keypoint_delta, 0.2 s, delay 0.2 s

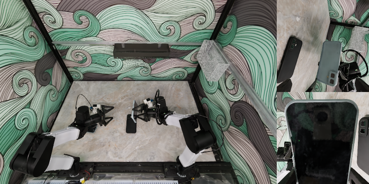R -12 743 447, -93 33 18, 31 94 -10, 74. L -171 735 440, 80 28 53, 16 -95 26, 92. Camera 883, 0 76 65, 100 0 0

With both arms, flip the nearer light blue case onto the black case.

R488496510509458486465432502 L515496513509442463532461507
